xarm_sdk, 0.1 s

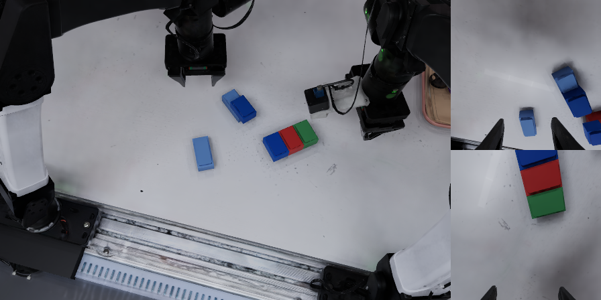R 286 -217 109, -4 -1 -100, 93 37 -4, 63. L 299 89 102, -3 2 -100, 28 -96 -3, 48. Camera -97 -71 720, 40 11 -91, 25 -97 -1
right.set_servo_cartesian([285.9, -217.1, 108.7, -177.8, -0.3, 112.0])
right.set_gripper_position(595)
left.set_servo_cartesian([299.2, 89.1, 102.3, -178.5, 1.2, 16.5])
left.set_gripper_position(457)

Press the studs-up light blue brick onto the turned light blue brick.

right.set_servo_cartesian([285.4, -257.1, 126.8, -178.8, 0.0, 105.0])
right.set_gripper_position(604)
left.set_servo_cartesian([290.6, 88.3, 109.4, -179.7, 0.3, 4.6])
left.set_gripper_position(451)
